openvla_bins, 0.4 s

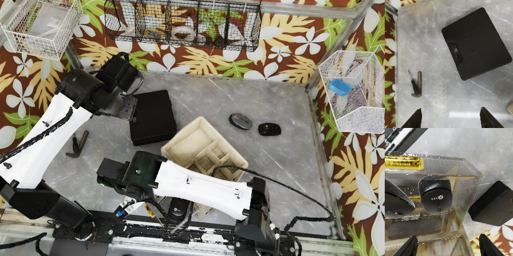R -112 160 699, -2 20 98, -72 -68 13, 65. L -223 -66 715, -15 -1 99, 95 26 14, 65. Camera 887, 3 -52 -86

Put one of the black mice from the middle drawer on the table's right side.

129 133 135 130 134 118 173 128 128 128 128 128 128 177
